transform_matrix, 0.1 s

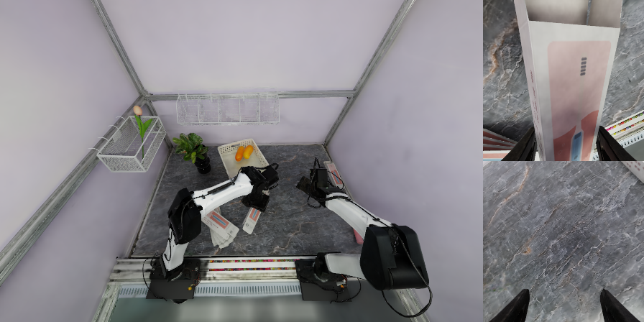R 357 -320 93, 61 -15 -78, -48 -85 -21, 73. L 231 -44 118, -3 -12 -99, -45 -89 12, 54. Camera -47 22 791, 64 1 -77, 1 -100 0
right matrix: 0.628 -0.483 0.611 0.357 -0.504 -0.850 -0.154 -0.320 0.593 -0.211 -0.777 0.093; gripper: 0.073
left matrix: 0.893 -0.448 -0.033 0.231 -0.449 -0.885 -0.120 -0.044 0.025 0.122 -0.992 0.118; gripper: 0.054

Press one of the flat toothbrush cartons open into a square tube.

right matrix: 0.629 -0.573 0.525 0.349 -0.581 -0.796 -0.171 -0.321 0.516 -0.198 -0.833 0.093; gripper: 0.072
left matrix: 0.736 -0.671 -0.089 0.239 -0.677 -0.729 -0.096 -0.066 -0.001 0.131 -0.991 0.098; gripper: 0.052
